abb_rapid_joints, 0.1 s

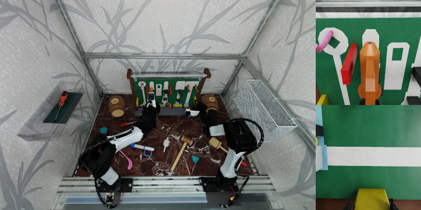R joints 5 110 43 67 -10 -90, 495 -223 168, 96 28 1, -1 0 100, 36. L joints -39 91 55 36 -41 1, 426 97 285, 100 2 -2, 2 -100 0, 7. Camera -116 67 883, 64 -1 -77, -1 -100 1
T_ROB_R: MoveAbsJ [5.0,109.6,43.4,67.0,-10.4,-89.9], vmax, fine, tool0;
T_ROB_R: g_MoveTo 36.0;
T_ROB_L: MoveAbsJ [-38.7,91.0,55.5,36.0,-41.0,0.6], vmax, fine, tool0;
T_ROB_L: g_MoveTo 6.9;

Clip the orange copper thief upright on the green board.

T_ROB_R: g_MoveTo 0.0;
T_ROB_L: MoveAbsJ [-38.6,91.7,55.9,36.2,-40.8,0.5], vmax, fine, tool0;
T_ROB_L: g_MoveTo 0.0;
